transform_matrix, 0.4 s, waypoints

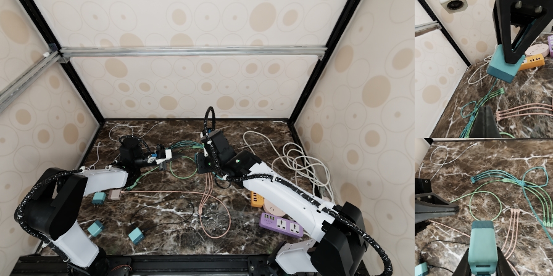R 318 -43 217, 56 41 -72, 32 -91 -27, 25. L 358 39 194, 21 -97 -9, -86 -14 -50, 0. Camera -60 -58 798, 64 -1 -77, -1 -100 0
right matrix: 0.764 0.323 0.559 0.318 0.082 -0.907 0.413 -0.043 0.640 -0.270 -0.720 0.217; gripper: 0.025
left matrix: -0.472 -0.856 0.210 0.358 -0.181 -0.139 -0.974 0.039 0.863 -0.498 -0.089 0.194; gripper: 0.000

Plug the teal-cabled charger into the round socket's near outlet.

right matrix: 0.738 0.155 0.656 0.323 -0.021 -0.967 0.252 -0.084 0.674 -0.200 -0.711 0.220; gripper: 0.000
left matrix: -0.270 -0.940 0.209 0.357 -0.196 -0.159 -0.968 -0.003 0.943 -0.302 -0.141 0.202
